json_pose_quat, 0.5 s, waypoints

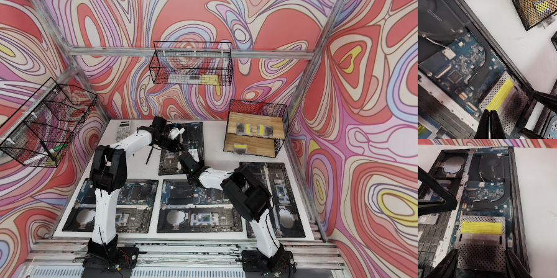R 424 21 53, 79 17 -59, 15 -99 -7, 54. L 487 80 66, 18 -65 -73, -58 -67 45, 0. Camera -85 -71 846, 64 1 -77, 2 -100 1
{"right": {"position": [0.424, 0.021, 0.053], "rotation": [0.067, -0.889, -0.051, -0.449], "gripper": 0.054}, "left": {"position": [0.487, 0.080, 0.066], "rotation": [0.310, 0.894, -0.260, 0.192], "gripper": 0.000}}

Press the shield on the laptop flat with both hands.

{"right": {"position": [0.428, 0.010, 0.059], "rotation": [0.111, -0.901, -0.090, -0.409], "gripper": 0.000}, "left": {"position": [0.474, 0.059, 0.062], "rotation": [0.312, 0.895, -0.251, 0.195]}}
